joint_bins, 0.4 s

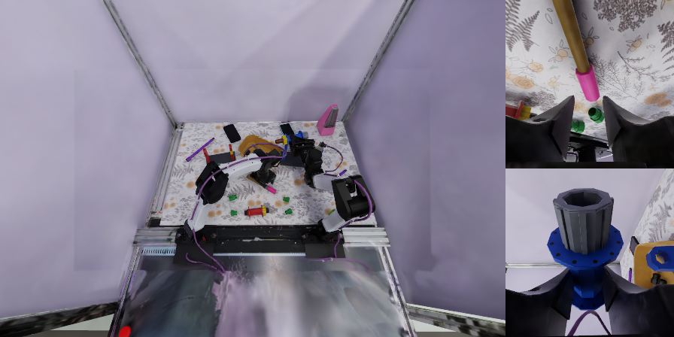R joints 13 91 35 56 3 90, 435 -170 221, 98 19 1, 1 0 -100, 34. L joints -51 123 99 -61 -2 -97, 255 -52 58, 9 -5 -99, 72 -69 10, 39. Camera -174 11 958, 51 2 -86, 1 -100 -2

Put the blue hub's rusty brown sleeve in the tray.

128 128 128 128 128 128 0 131 109 108 158 131 181 114
